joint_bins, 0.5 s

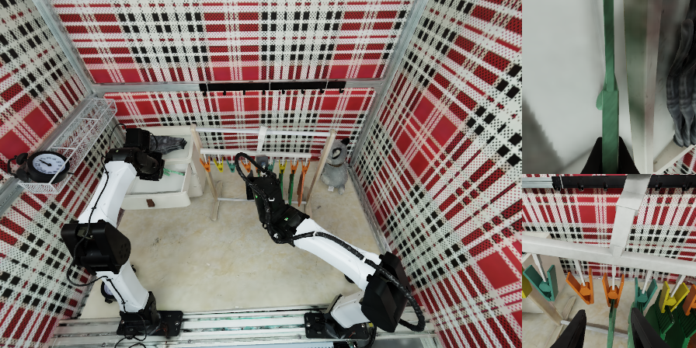R joints 48 82 68 3 37 7, 376 -49 335, 97 16 -16, 17 -99 -1, 41. L joints 4 104 108 -58 -1 -83, 468 336 249, 58 6 -81, 81 -8 57, 8. Camera -122 -62 885, 67 1 -75, 1 -100 0

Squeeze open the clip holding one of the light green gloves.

128 128 128 128 128 128 120 128 134 129 130 128 128 0
